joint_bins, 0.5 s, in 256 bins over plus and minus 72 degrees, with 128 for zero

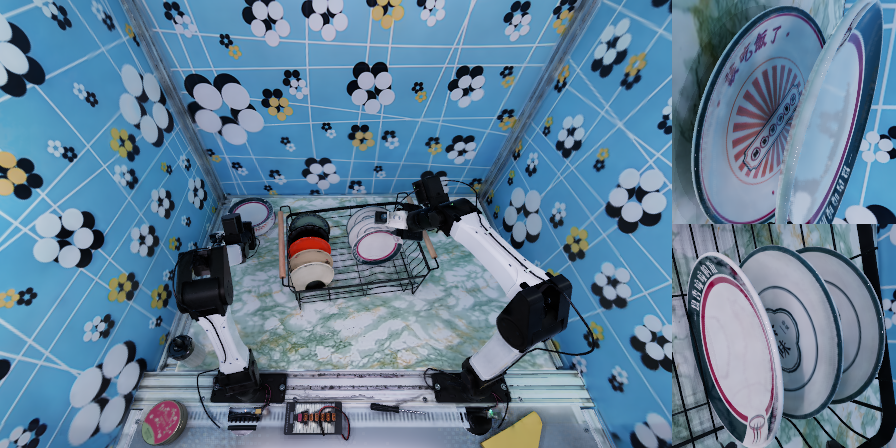R joints 21 95 90 -49 -11 -68, 396 -118 225, 47 40 -79, 87 -7 48, 37. L joints 11 110 59 18 3 -87, 507 391 76, 83 9 -56, 55 6 83, 4. Camera -134 56 882, 64 1 -77, 0 -100 -1

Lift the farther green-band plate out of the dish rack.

128 128 128 128 128 128 104 128 128 128 127 129 128 0
